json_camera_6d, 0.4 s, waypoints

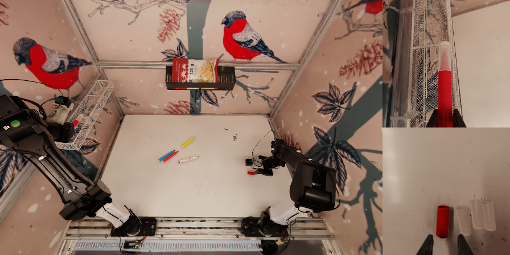R 364 244 877, -32 53 78, 7 -81 58, 27. L -466 9 588, -19 -1 98, 95 24 18, 14. Camera 874, 1 -64 -77
{"right": {"position": [0.364, 0.244, 0.877], "rotation": [-0.944, -0.243, -0.224, 0.070, -0.809, 0.583], "gripper": 0.027}, "left": {"position": [-0.466, 0.009, 0.588], "rotation": [0.240, -0.970, 0.035, 0.952, 0.242, 0.185], "gripper": 0.014}}

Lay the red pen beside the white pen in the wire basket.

{"right": {"position": [0.364, 0.244, 0.877], "rotation": [-0.943, -0.244, -0.225, 0.071, -0.809, 0.583], "gripper": 0.027}, "left": {"position": [-0.492, 0.006, 0.589], "rotation": [0.242, -0.968, 0.063, 0.936, 0.250, 0.247], "gripper": 0.000}}
